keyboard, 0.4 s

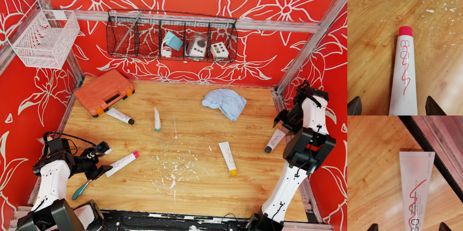R 524 803 478, -5 100 0, 74 4 -68, 63. L -253 798 313, 55 72 42, 56 5 -83, 66. Camera 883, 2 83 56, 100 -3 0

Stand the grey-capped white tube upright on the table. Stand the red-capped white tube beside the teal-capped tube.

R> x1 L> s1 x1
